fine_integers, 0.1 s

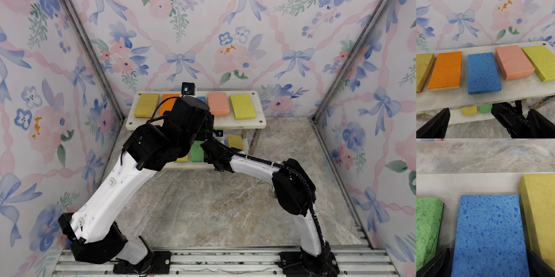R 439 17 81, 71 -2 -70, -2 -100 1, 85. L 318 116 440, 89 -9 -45, -10 -99 -1, 91. Camera -113 69 872, 63 0 -78, 0 -100 0
43927,1743,8135,28843,-202,12051,8487,31771,11636,43986,26334,-1475,16238,9107

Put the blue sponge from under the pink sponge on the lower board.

41868,1714,12716,27728,-351,14455,8540,31771,11636,43986,26339,-1478,16235,9146
